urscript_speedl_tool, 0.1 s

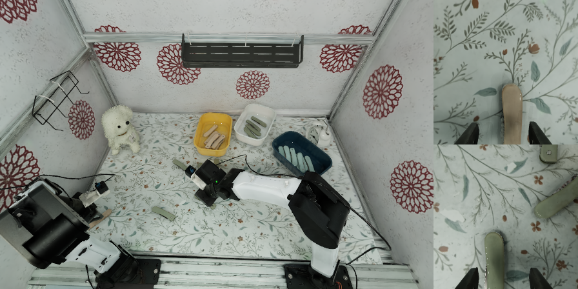R -57 740 366, -39 87 31, 58 -3 81, 49. L -453 750 294, 23 95 23, 70 1 -71, 46. Camera 792, -1 77 63, 100 1 0

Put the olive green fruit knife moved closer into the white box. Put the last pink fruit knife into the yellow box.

speedl(in_tool([-0.009, -0.008, 0.028, 0.00, 0.00, 0.00]), a=5) # right
rq_move(127) # right
speedl(in_tool([-0.015, -0.001, 0.031, 0.00, 0.00, 0.00]), a=5) # left
rq_move(131) # left
